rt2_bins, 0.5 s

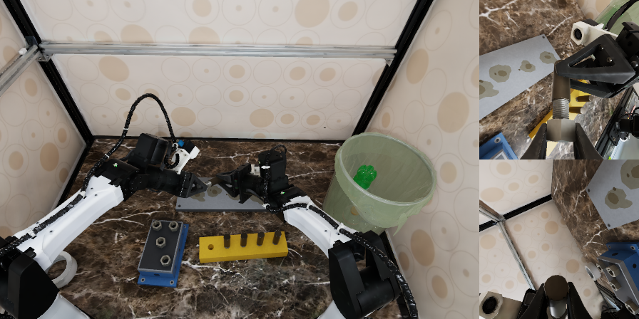R 391 -24 217, 42 83 -35, -48 -12 -87, 21. L 347 36 237, 28 -71 -65, -55 -67 50, 26. Camera -99 -63 881, 65 -2 -76, 1 -100 3

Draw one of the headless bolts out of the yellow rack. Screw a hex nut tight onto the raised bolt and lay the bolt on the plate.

0 129 127 128 113 145 133 227 128 127 128 179 80 102 213
